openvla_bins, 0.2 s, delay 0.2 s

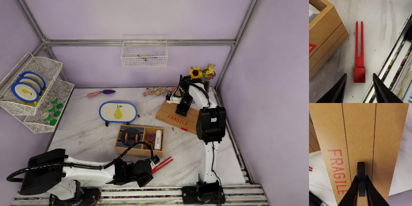R 162 53 945, -13 61 79, 44 -67 59, 16. L -31 355 788, 44 32 84, 54 66 -53, 53. Camera 881, 0 -63 -77

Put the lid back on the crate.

103 129 114 129 123 127 2 128 128 128 128 128 128 151
